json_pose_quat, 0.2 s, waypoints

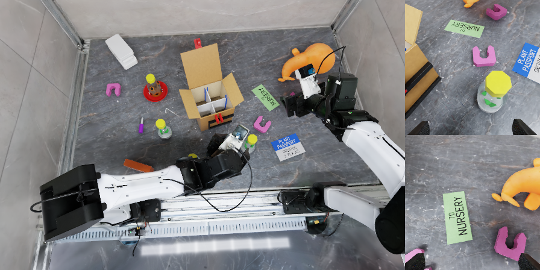R 344 -267 138, 71 23 -67, 35 -94 5, 88. L 184 -50 128, 63 -53 -57, -65 -76 -1, 73. Camera -21 53 804, 34 0 -94, -5 -100 -2
{"right": {"position": [0.344, -0.267, 0.138], "rotation": [0.049, -0.897, -0.172, -0.403], "gripper": 0.088}, "left": {"position": [0.184, -0.050, 0.128], "rotation": [0.155, 0.831, -0.308, 0.437], "gripper": 0.073}}

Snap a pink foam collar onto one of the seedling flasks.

{"right": {"position": [0.364, -0.315, 0.108], "rotation": [0.013, -0.884, -0.047, -0.465]}, "left": {"position": [0.172, -0.082, 0.125], "rotation": [0.188, 0.799, -0.308, 0.482], "gripper": 0.074}}
